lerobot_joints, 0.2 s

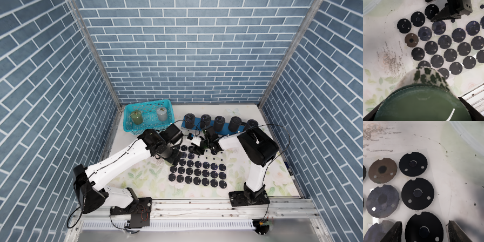R joints 29 106 46 9 -27 -30, 315 -38 22, 25 67 -70, 93 -36 -1, 54. L joints -53 77 74 -69 -5 -17, 182 92 202, 25 -17 -95, -58 -81 -1, 78. Camera -154 53 883, 63 -3 -78, -6 -100 -1
{"right_j1.pos": 28.7, "right_j2.pos": 105.8, "right_j3.pos": 45.7, "right_j4.pos": 9.0, "right_j5.pos": -27.3, "right_j6.pos": -30.2, "right_grip.pos": 60, "left_j1.pos": -53.0, "left_j2.pos": 76.7, "left_j3.pos": 74.0, "left_j4.pos": -69.4, "left_j5.pos": -5.3, "left_j6.pos": -16.6, "left_grip.pos": 87}

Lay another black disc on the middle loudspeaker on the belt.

{"right_j1.pos": 28.6, "right_j2.pos": 106.4, "right_j3.pos": 44.8, "right_j4.pos": 10.6, "right_j5.pos": -27.2, "right_j6.pos": -30.1, "right_grip.pos": 60, "left_j1.pos": -53.0, "left_j2.pos": 76.7, "left_j3.pos": 74.0, "left_j4.pos": -69.4, "left_j5.pos": -5.3, "left_j6.pos": -16.6, "left_grip.pos": 74}
